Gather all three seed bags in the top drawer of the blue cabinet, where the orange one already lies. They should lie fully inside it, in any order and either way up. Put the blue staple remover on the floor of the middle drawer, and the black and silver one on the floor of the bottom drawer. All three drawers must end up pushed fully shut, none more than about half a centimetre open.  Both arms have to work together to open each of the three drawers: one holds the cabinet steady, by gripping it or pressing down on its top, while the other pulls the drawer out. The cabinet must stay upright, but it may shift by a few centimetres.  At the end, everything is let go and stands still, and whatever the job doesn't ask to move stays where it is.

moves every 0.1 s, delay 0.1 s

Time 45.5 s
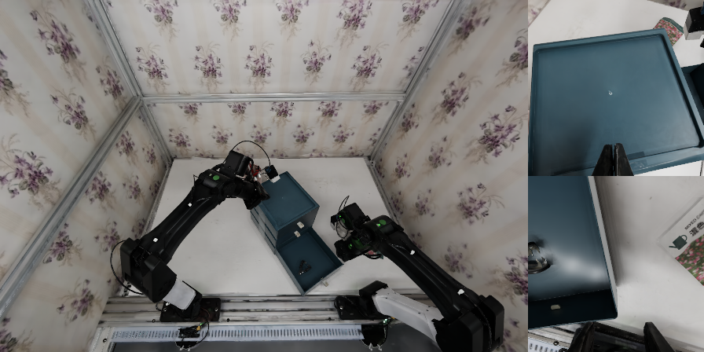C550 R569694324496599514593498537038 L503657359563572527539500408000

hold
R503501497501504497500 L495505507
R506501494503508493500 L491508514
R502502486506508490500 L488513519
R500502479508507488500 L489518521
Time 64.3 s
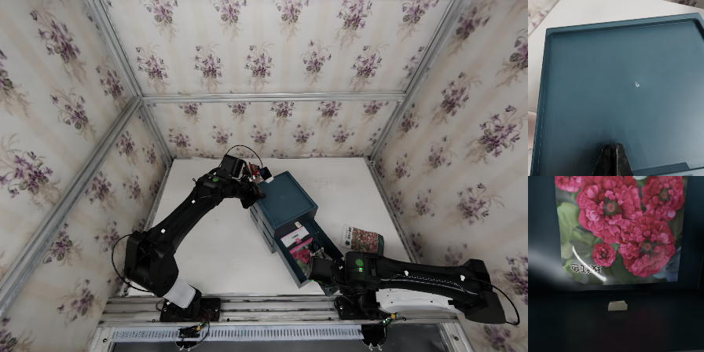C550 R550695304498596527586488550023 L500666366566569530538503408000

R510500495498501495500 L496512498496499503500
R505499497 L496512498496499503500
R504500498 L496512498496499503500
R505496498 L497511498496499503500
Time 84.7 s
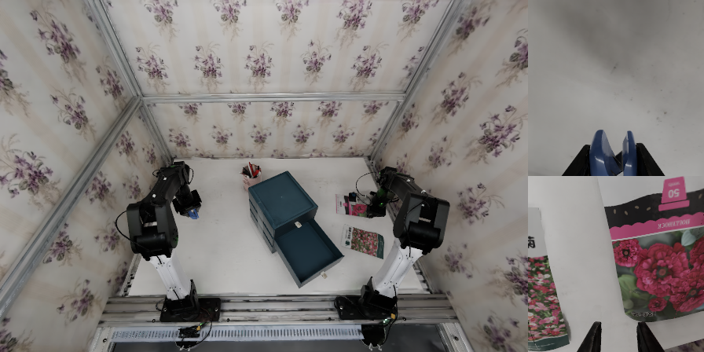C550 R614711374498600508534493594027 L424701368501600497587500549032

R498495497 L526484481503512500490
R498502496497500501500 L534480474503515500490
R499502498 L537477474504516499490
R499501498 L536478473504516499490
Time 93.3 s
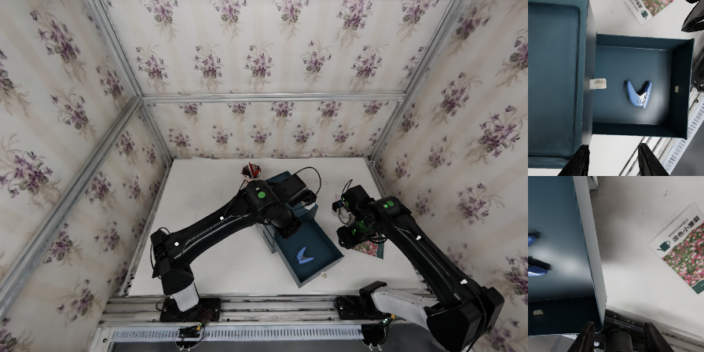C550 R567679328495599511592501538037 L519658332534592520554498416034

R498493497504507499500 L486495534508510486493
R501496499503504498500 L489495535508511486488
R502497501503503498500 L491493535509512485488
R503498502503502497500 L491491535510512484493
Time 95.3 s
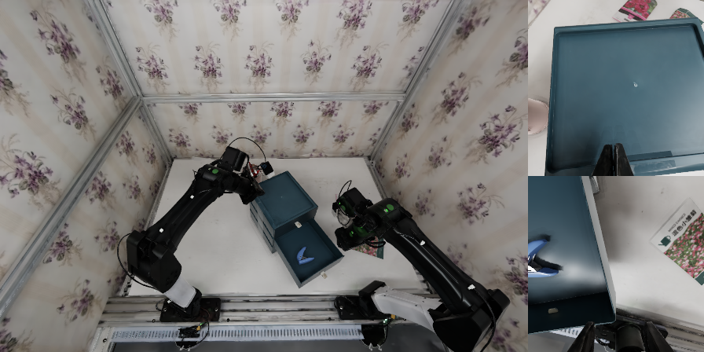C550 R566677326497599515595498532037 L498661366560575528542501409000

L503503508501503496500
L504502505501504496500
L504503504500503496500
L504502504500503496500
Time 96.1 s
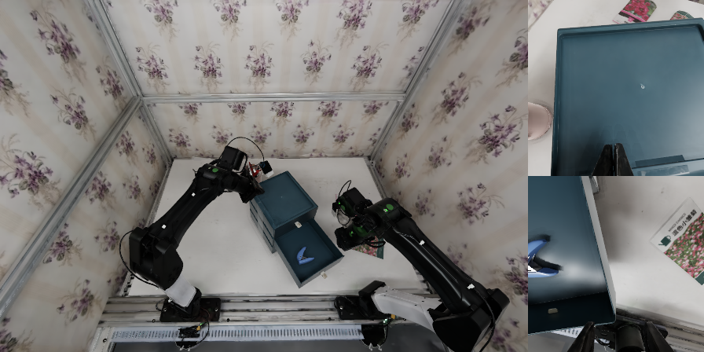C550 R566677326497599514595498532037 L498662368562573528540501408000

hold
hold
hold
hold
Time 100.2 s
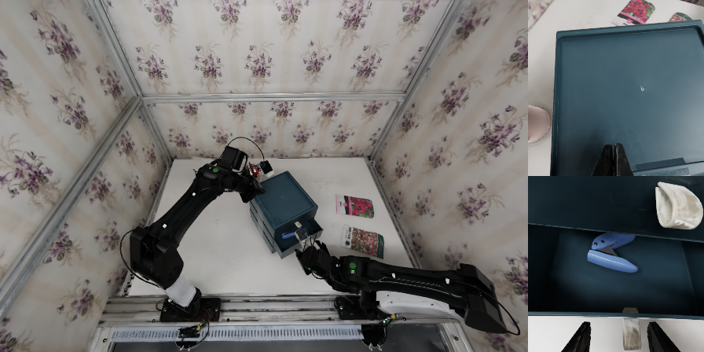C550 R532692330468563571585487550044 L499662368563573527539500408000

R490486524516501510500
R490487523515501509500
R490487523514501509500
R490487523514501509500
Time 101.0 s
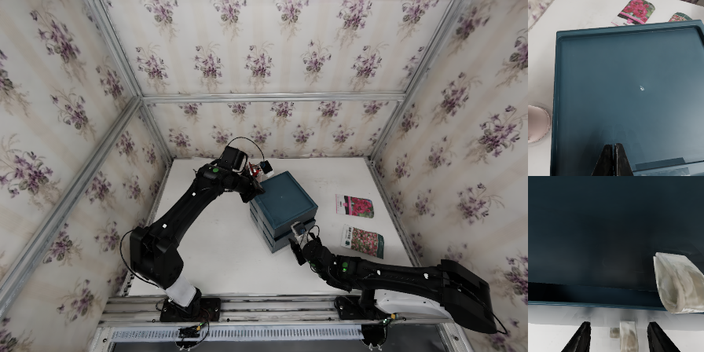C550 R527692340463547580586485549044 L499662368563573527539500408000

R496492512506500505500
R497494513505501504500
R497496510505501504500
R499497508504501503500
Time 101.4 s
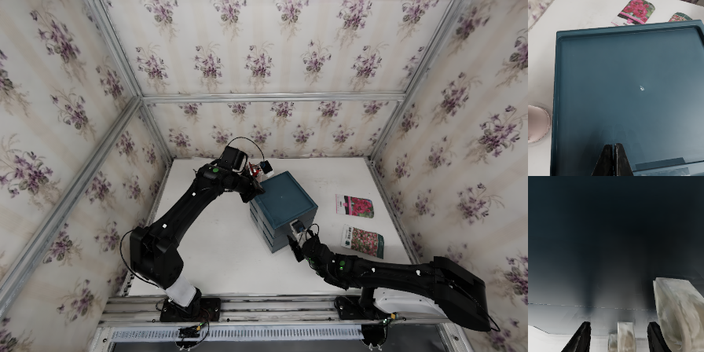C550 R526691342462544581586484548044 L499662368563573527539500408000

R501498507503501502500
R501498507503501502500
R501498506503501503500
R501497505503501503500
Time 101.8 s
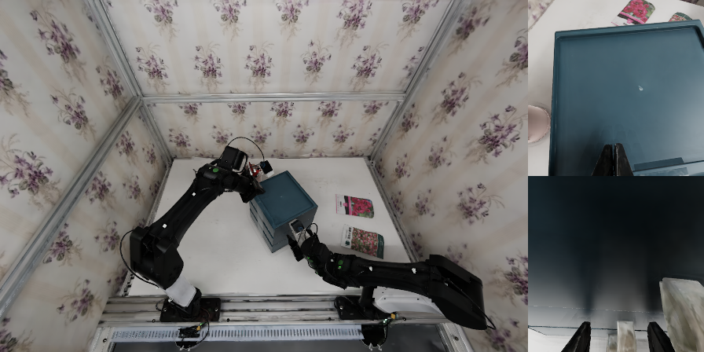C550 R526692343463545581586483548044 L499662368563573527539500408000

R501495505503501504500
R501495505503501504500
R501495505503501504500
R500495504503501503500
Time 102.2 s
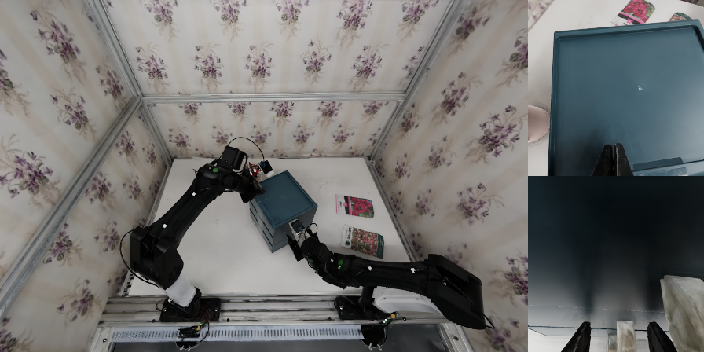C550 R526693344463544582586483548044 L499662368563573527539500408000

R500495503502501503500
R499495502
R499495502
R499496502
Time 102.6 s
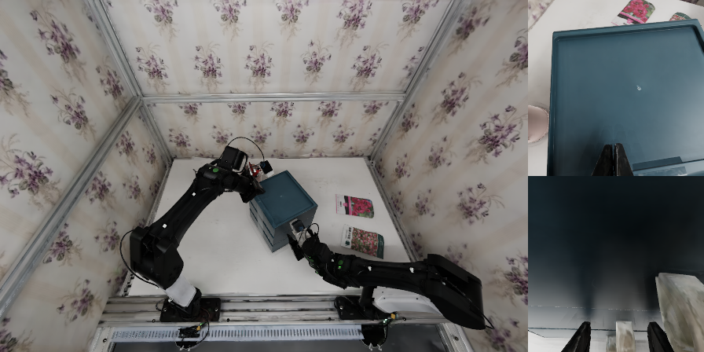C550 R526693344462543582586484548044 L499662368563573527539500408000

R499496502
R499496502
R500496501
R500496501
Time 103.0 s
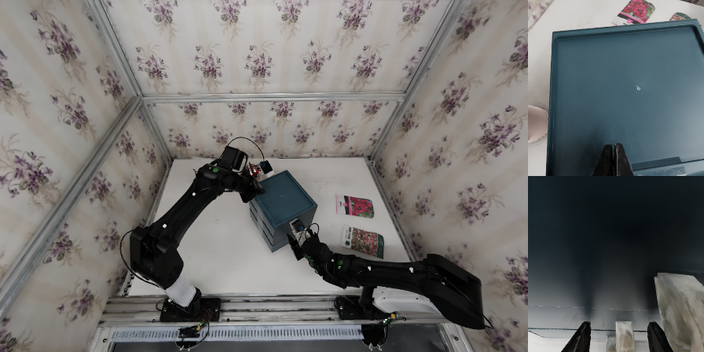C550 R526692344462543582586484548044 L499662368563573527539500408000

R500496501
R500496501
R500497501
R500497501
R500497500
R500497500
R500498500
R500498500
R500498500
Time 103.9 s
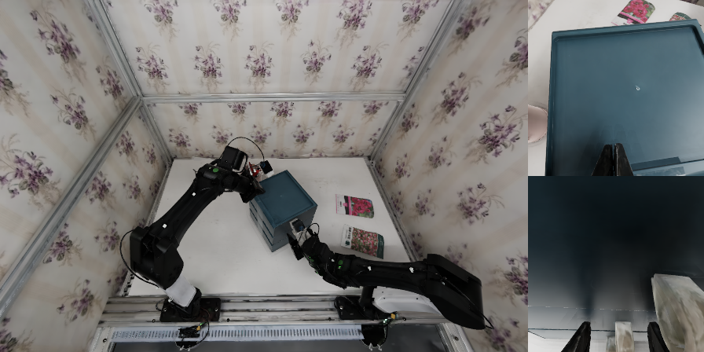C550 R526692344462542582587484548044 L499662368563573527539500408000

hold
hold
hold
hold
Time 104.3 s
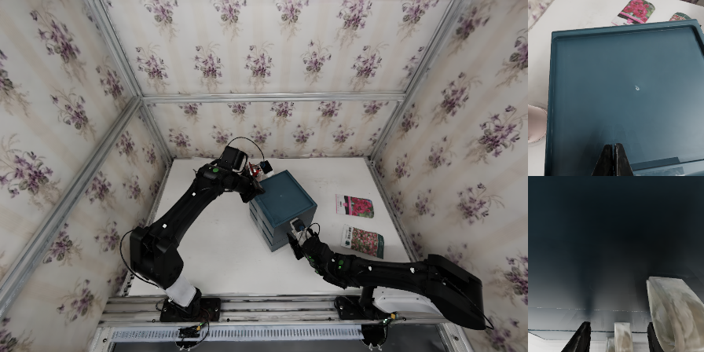C550 R526691344462541583587485547044 L499662368563573527539500408000

R503505498498500497500 L500503500
R506509496496500495500 L500506500
R510510492493501493500 L500509500
R513512489490501491500 L501508501
R514514486488501489500 L501506502
R514515484487500488500 L502504503503500499500
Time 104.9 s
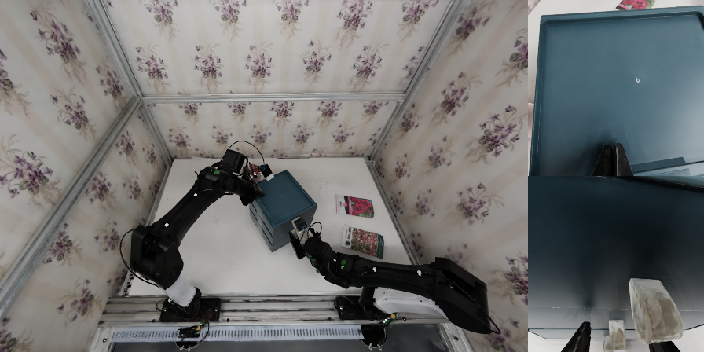C550 R527689344464542583588486546044 L499666368562574526539499408000

R515516483486500488500 L501507502
R514516481485499487500 L501510501
R513515480484499488500 L500513500
R512514479484498488500 L500516500
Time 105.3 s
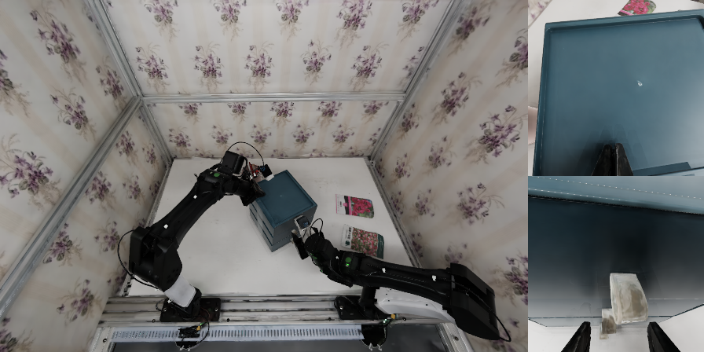C550 R530687342467549581589486544044 L499666368564572528539502408000

R511515479482497488500 L499516499
R510515479480497487500 L499516499497500502500
R509514479478497487500 L498516498496500503500
R510513480477497487500 L498516497495500503500
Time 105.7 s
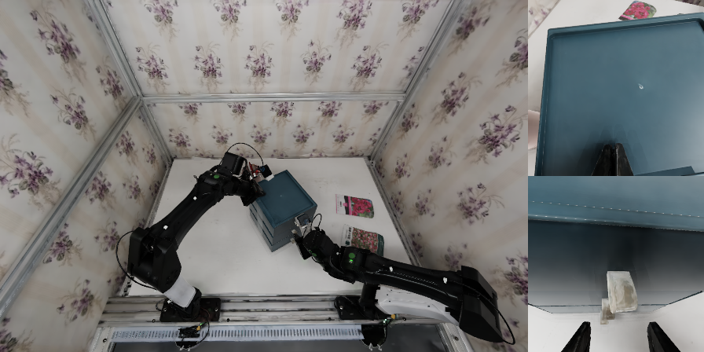C550 R531684340470557576588487545044 L500666369565570530539503408000

R511515480476497486500 L497516497495500503500
R514516481475498485500 L497516497495499503500
R513514480475498485500 L497516497495499503500
R513512479474498486500 L498516497495499503500
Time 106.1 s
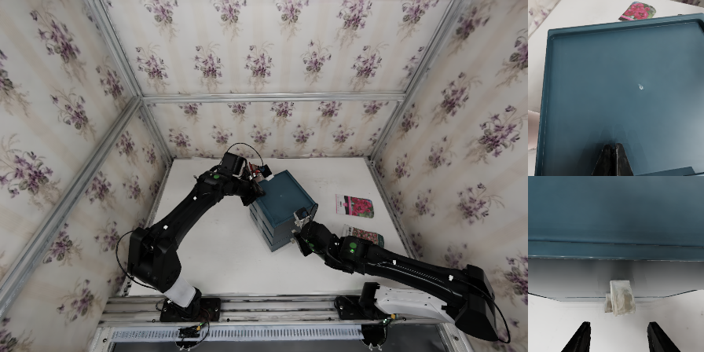C550 R531680340472568568588489547044 L500666369566569530539503408000

R513511479474498486500 L498515496495500503500
R512510480473499486500 L498515496495500504500
R507509486477498488500 L498515496495500504500
R504508491481498490500 L498515496495499504500
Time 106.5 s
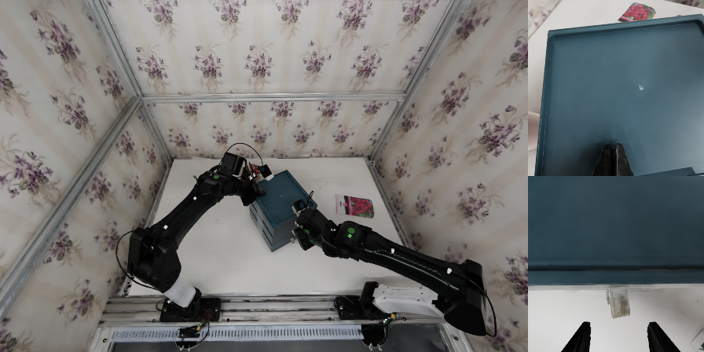C550 R530676340477579557588492547044 L500666369566569530539503408000

R503509493485498492500 L498514497495499503500
R505512490487497492500 L498514497496499503500
R504513491489497493500 L497514498496499503500
R504514493490497493500 L498514497496500503500
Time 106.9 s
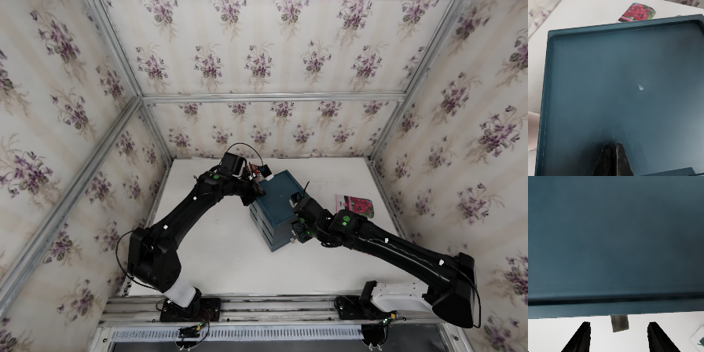C550 R529674343478582553589494546044 L500666369566569530539503408000

R502514495490497493500 L498514497496500504500
R502513495491496494500 L498514497495499503500
R501513495491496494500 L498514497495499503500
R502513493492496494500 L497514497495499503500
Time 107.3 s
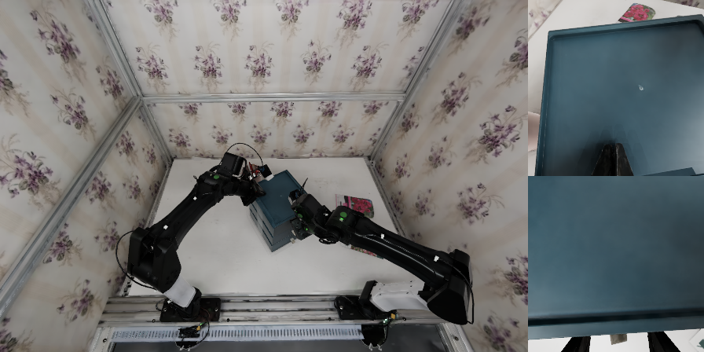C550 R528674345479583552589494545044 L500666369566569530539503408000

R501513494492496494496 L498514497496500504500
R500512497492497495500 L498514497496500504500
R501512497492498495500 L498514497495499503500
R501511497493498495500 L498514497495499503500
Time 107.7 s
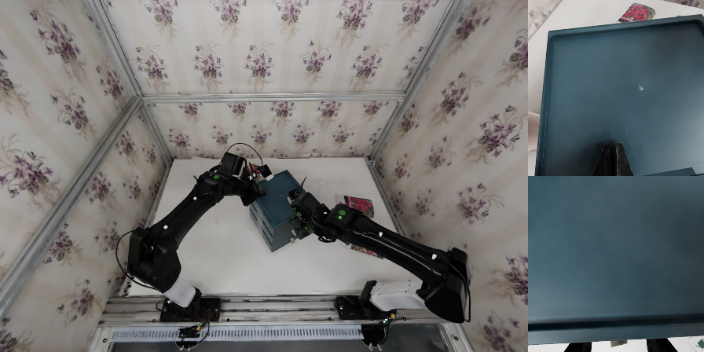C550 R528675345479584550588494547041 L500666369566569530539503408000

R501511497494499496500 L498514497495499503500
R501510497495499496500 L498514497496500504500
R501510497495499497500 L498514497496500504500
R501510497495499497500 L498514497495499504500
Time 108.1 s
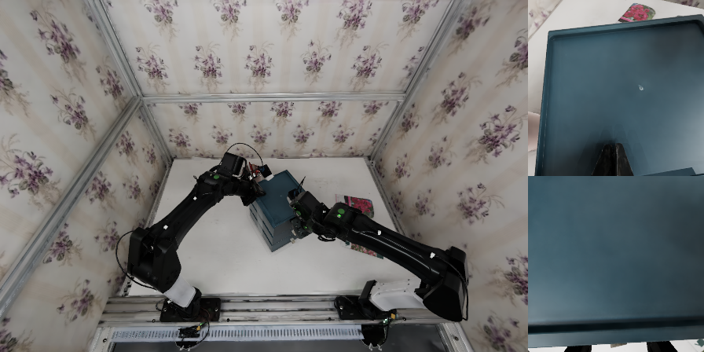C550 R528675345480585549588493547041 L500666369566569530539503408000

R501509496495499497500 L497514497495499503500
R501506496497499498500 L497514497495499503500
R501502496 L497514497495499503500
R501501496 L498514497495500504500
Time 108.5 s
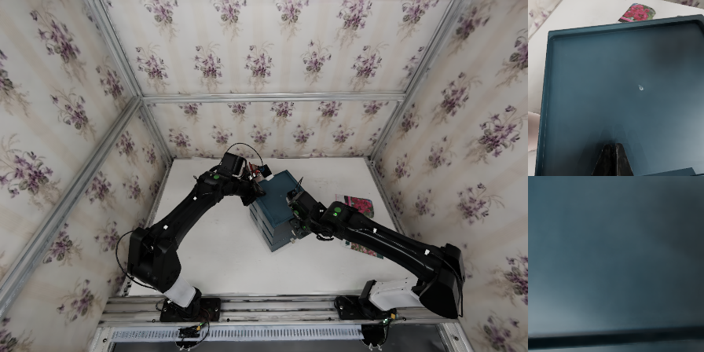C550 R528677345482587547588493547041 L500666369566569530539503408000

R501501497 L498514497495500504500
R501501497 L498514497495499503500
R501501497 L498514497495499503500
R501501497 L498514497495499504500
R502501497 L498514497496500504500
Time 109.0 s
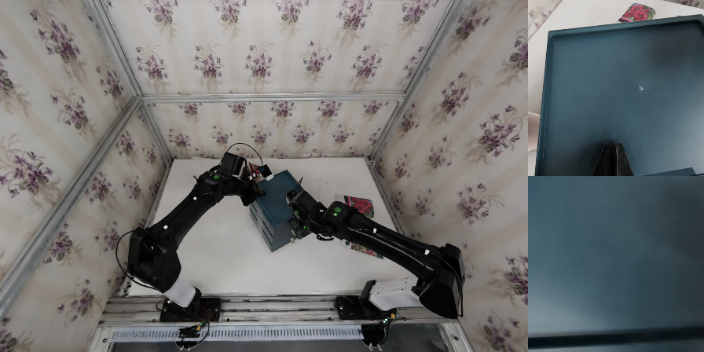C550 R528677345482587546588493548041 L500666369566569530539503408000

R502501498 L498514497496500503500
R502501498 L497514497495499503500
R502500498 L497514497495499503500
R501500498 L498514497495499504500
L498514497495499504500
L498514497495500503500
L497514497495499503500
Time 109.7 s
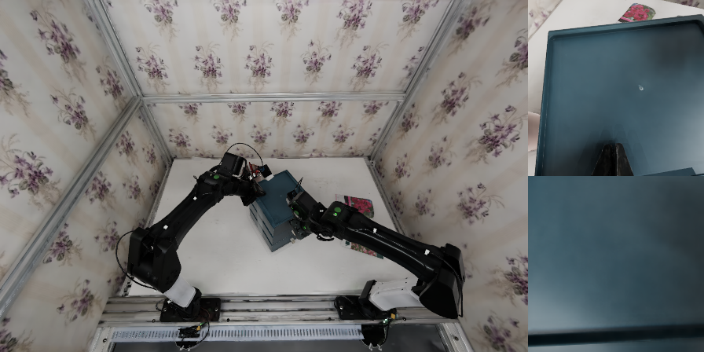C550 R528678345482587546588493548041 L500666369566569530539503408000

L498514497495499504500
R500499500500500500467 L498514497495499504500
R500499500500500500467 L498514497495499503500
R500499500500500500484 L497514497495499503500
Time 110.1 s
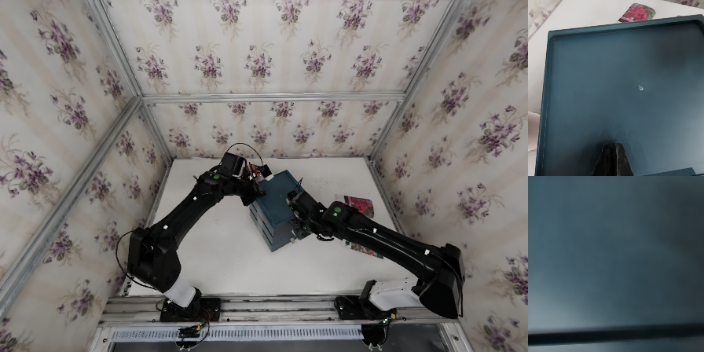C550 R528678344482587545588493548020 L500666369566569530539503408000

R501499501501500500494 L497514497496499504500
R501499501500500500494 L498514497496500504500
R501499501500500500493 L498514497495499504500
L497514497495499504500
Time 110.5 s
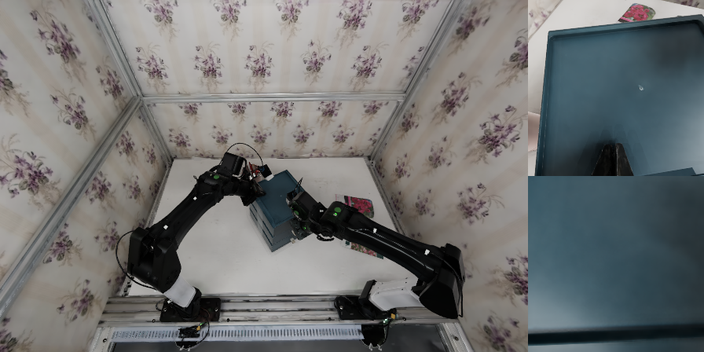C550 R528678344482587545587493548015 L500666369566569530538503408000

L497514497495499504500
R505500494499500499490 L497514497495499504500
R510502488497501497490 L497514497495499504500
R518503476495501496490 L497514497495499504500
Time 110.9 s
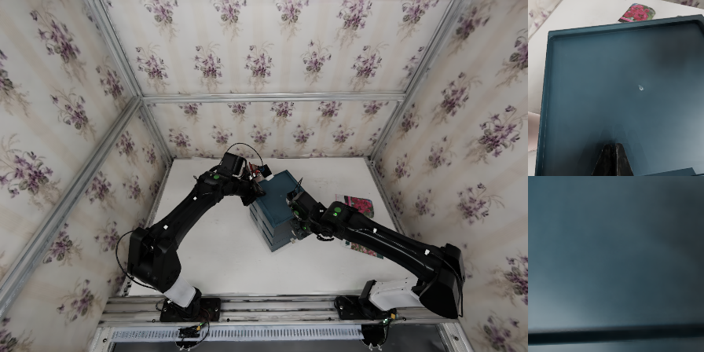C550 R528678344482588545587493548015 L500666369566569530538503408000

R526503465493502494490 L497514497495499504500
R524503470494503494490 L497514497495499504500
R526503468493504494490 L497514497495499504500
R528505466493504493490 L498514496495500504500
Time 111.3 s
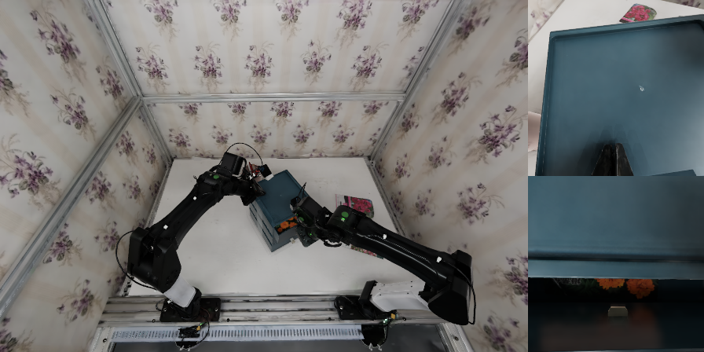C550 R532677336483590540586494550015 L499666370566569531539504408000

R532506459492505492490 L497515495495500504500
R536506455491505492490 L497515495494500504500
R537507454490506491490 L497515495494500504500
R538508455490506490490 L498515494494500504500
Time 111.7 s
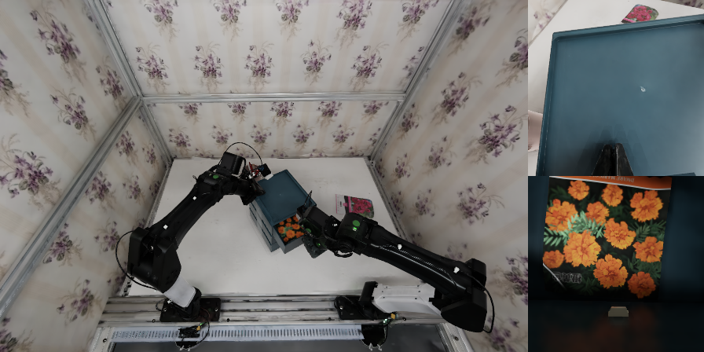C550 R537676326485592535586495551014 L499666370566568531539504408000

R531509467492507491490 L498515493494500504500
R532510469492507490490 L498515493494500503500
R531511471492507490490 L498516493494500503500
R532511470491507489490 L498516493493500503500
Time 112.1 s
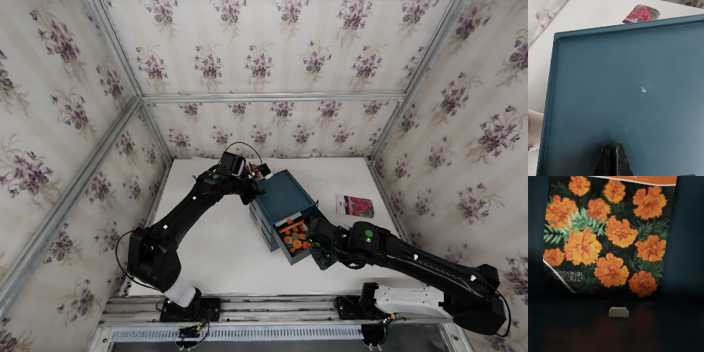C550 R542675316486594531586496551014 L499665371566568532540505408000

R532511472492507489490 L498516492493500504500
R530511476493507489490 L499516492493500504500
R528511479493507489490 L499516492493500504500
R527512482494507490490 L498516492493500504500
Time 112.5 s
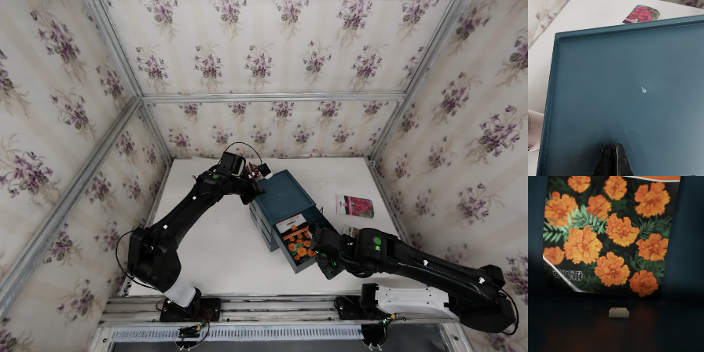C550 R545675310487595527586497552014 L499665371566568532540505408000

R526512483494507490490 L498516492493500504500
R526512484495507490490 L499516492493500504500
R523511484495506490490 L498516492493500504500
R521511485495505491490 L498516492493500504500
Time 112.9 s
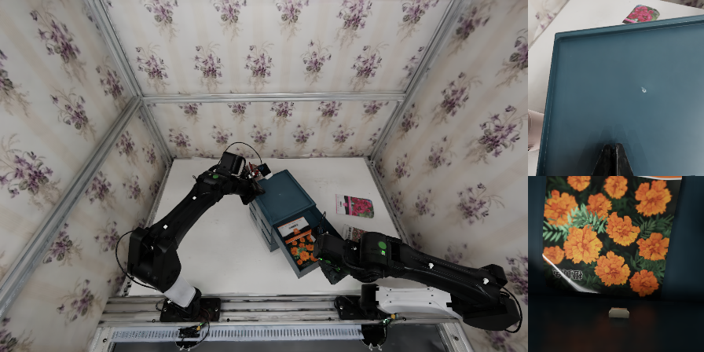C550 R546674306487596526586498552014 L499665371566568532540505408000

R520511488496505491490 L498516492493500504500
R519511491496504491490 L498516492493500504500
R518511493496504491490 L498516492493500504500
R518511494497504491490 L498516493493500504500
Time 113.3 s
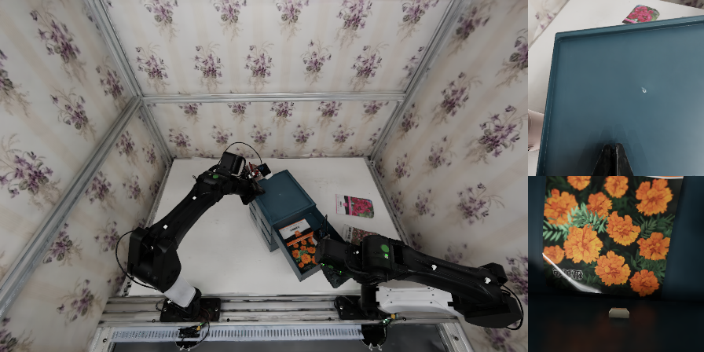C550 R547674304487596525586498552014 L499665371566568532540505408000

R518511494497504491490 L498515493494500504500
R518511494497505491490 L498515492494500504500
R517510495497504491490 L498516493494500504500
R516509496497504491490 L498515493494500504500
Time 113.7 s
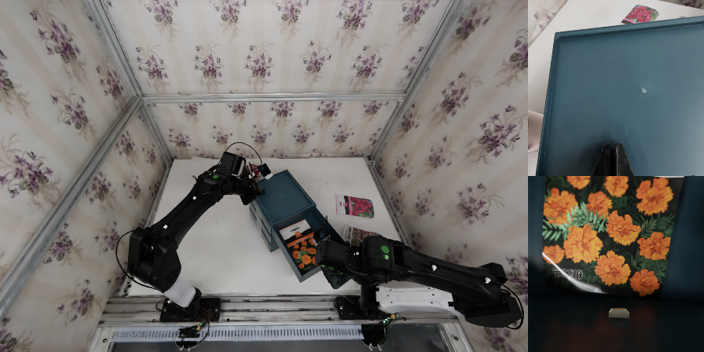C550 R547675304487596525586498551014 L499666370566568531539504408000

R516507497497504492490 L497515494494500504500
R516505497498503493490 L497515495494499504500
R515504498499503493490 L497515495495499504500
R515503499499503493490 L497515496495499504500
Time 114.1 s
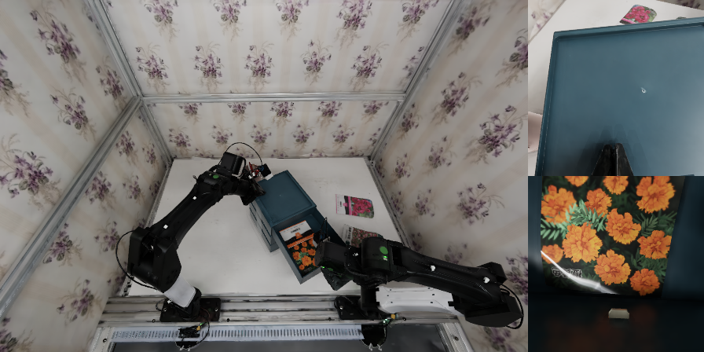C550 R548676303488597523586499551014 L499666370567568530539503408000

R514503499499503494490 L497515496495499504500
R514502500500502494490 L496515496495499504500
R514502500500502494490 L497515496495499504500
R513502500500502494490 L497515496495499504500
R513501500500502494490 L496515496495499504500
R513501500500502494490 L496514496495499504500
R513501500500502494490 L496515496495499504500
R513501500500502494490 L496515496495499504500
R513501500500502494490 L496514496495499504500
R513501500500502494490 L497514496495499504500
R513501500500502494490 L497514496495499504500
R513501499500502494490 L496515496495499504500
R507501499500502494520 L496514496495499504500
R501500500500501495520 L496515496495499504500
